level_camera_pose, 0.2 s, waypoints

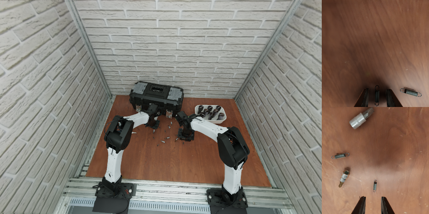R 153 821 397, -1 100 3, 98 2 -21, 23. L -59 856 532, 13 94 31, 93 0 -38, 21. Camera 870, -1 77 64, 100 1 0
R538705349499600503598502479023 L485714383513594531593500462021

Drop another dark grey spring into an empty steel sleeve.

R538711348500600499597500478024
